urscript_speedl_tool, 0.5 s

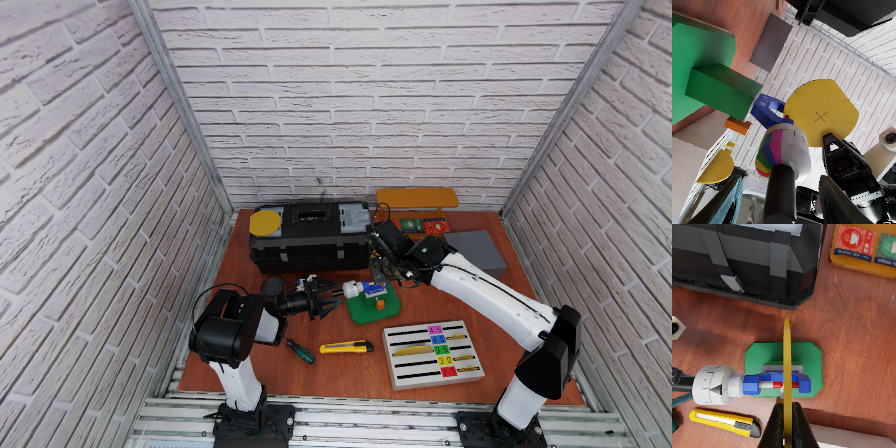R 116 672 420, -13 86 49, 96 0 27, 4. L -12 757 390, 96 4 27, -8 -89 45, 54. Camera 894, -1 76 65, 100 2 0

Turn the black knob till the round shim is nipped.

speedl(in_tool([-0.009, 0.000, 0.022, -0.04, -0.05, -0.02]), a=5) # right
rq_move(255) # right
speedl(in_tool([0.000, 0.000, 0.000, 0.00, 0.00, 0.00]), a=5) # left
rq_move(98) # left
